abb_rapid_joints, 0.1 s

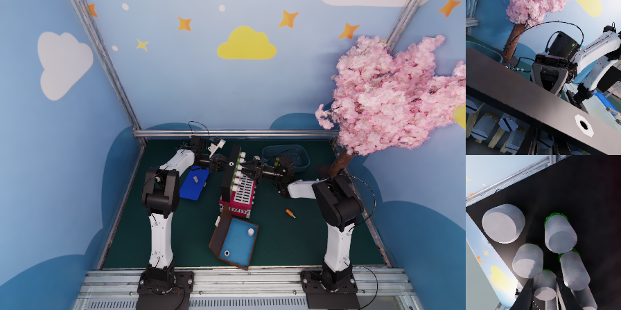R joints 24 115 59 57 -54 112, 399 13 196, 22 97 1, -37 9 -93, 24. L joints -10 125 98 -42 87 37, 409 61 201, -16 -99 -5, -83 11 54, 16. Camera -131 65 903, 65 -1 -76, -1 -100 1
T_ROB_R: MoveAbsJ [23.6,115.1,59.3,56.7,-54.5,112.2], vmax, fine, tool0;
T_ROB_R: g_MoveTo 23.8;
T_ROB_L: MoveAbsJ [-9.7,125.2,97.7,-42.1,86.8,36.7], vmax, fine, tool0;
T_ROB_L: g_MoveTo 15.8;

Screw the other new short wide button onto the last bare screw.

T_ROB_R: g_MoveTo 0.0;
T_ROB_L: MoveAbsJ [-9.7,124.6,97.8,-42.8,85.1,37.1], vmax, fine, tool0;
T_ROB_L: g_MoveTo 9.4;
